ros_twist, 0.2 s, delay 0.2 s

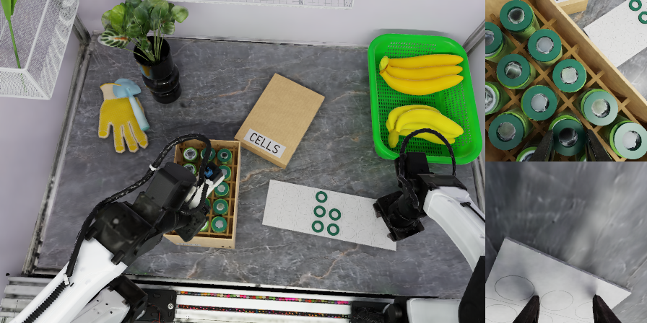R 217 -298 18, -9 0 -100, -91 -41 9, 49. L 206 150 164, 36 -33 -87, -68 -74 0, 30. Camera 43 53 901, 34 2 -94, 6 -100 0

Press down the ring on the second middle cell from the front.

right_twist: {linear: {x: 0.000, y: 0.000, z: 0.000}, angular: {x: 0.00, y: 0.00, z: 0.00}}
right_gripper: {position: 0.050}
left_twist: {linear: {x: 0.000, y: -0.001, z: 0.003}, angular: {x: 0.00, y: 0.00, z: 0.00}}
left_gripper: {position: 0.045}
